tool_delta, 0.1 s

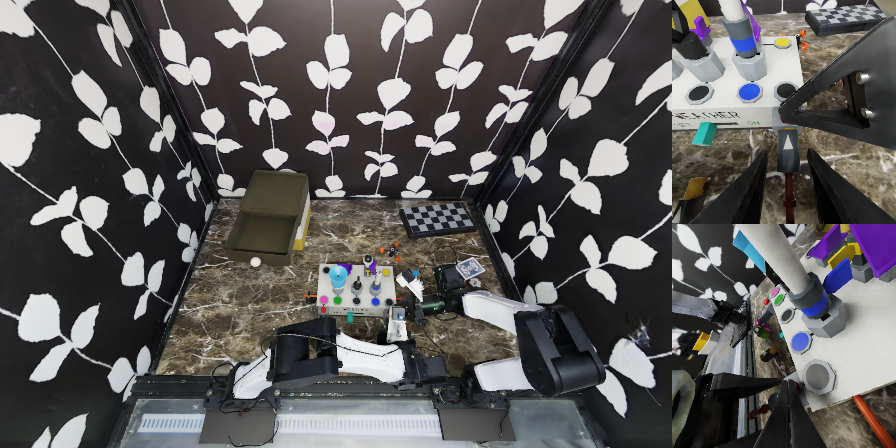R 178 794 317, -91 41 -1, 28 64 71, 0. L 169 821 273, 3 60 80, 100 1 -5, 44. Camera 886, 1 77 63, 100 -1 0

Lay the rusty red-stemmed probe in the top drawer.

R496504501498498501500 L499500500499499499501
